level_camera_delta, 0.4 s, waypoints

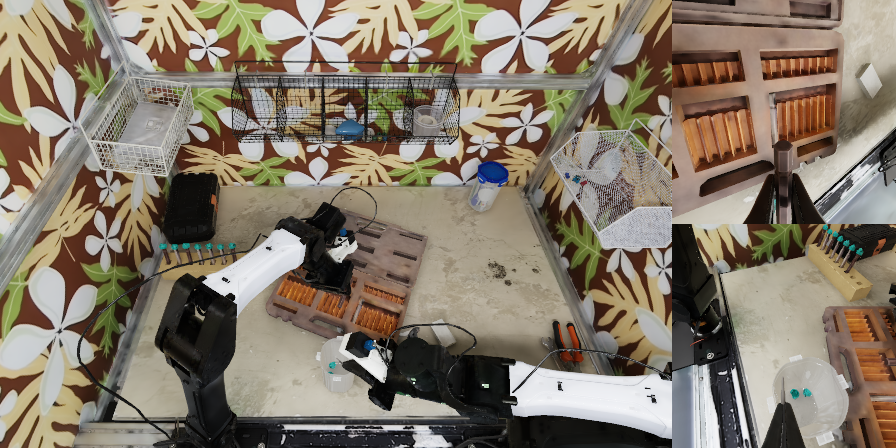R 23 697 221, -80 52 31, 36 0 93, 2. L 19 761 414, 44 90 -3, 82 -41 -39, 10. Camera 885, 0 78 63, 100 0 0

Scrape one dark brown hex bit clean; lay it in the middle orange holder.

R500494499501501502498 L501564518506495505490
